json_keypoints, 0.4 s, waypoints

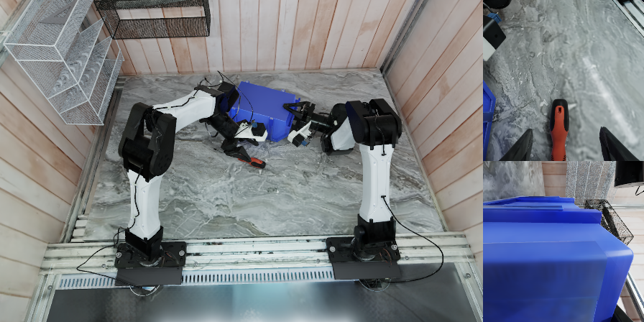R 456 -122 87, 39 92 5, -2 -5 100, 54. L 295 4 92, -30 -63 -71, -92 40 2, 65. Camera -184 35 842, 51 0 -86, -2 -100 -2
{"right": {"points": [409.1, -232.2, 80.9, 456.7, -120.2, 49.9, 455.1, -123.6, 124.1]}, "left": {"points": [330.9, 80.0, 177.5, 256.6, 20.9, 92.7, 334.3, -13.2, 90.9]}}

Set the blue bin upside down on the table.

{"right": {"points": [408.9, -232.3, 80.3, 456.2, -121.0, 66.2, 455.3, -122.9, 107.0]}, "left": {"points": [331.5, 80.6, 176.8, 257.0, 20.7, 92.6, 335.4, -13.4, 90.9]}}
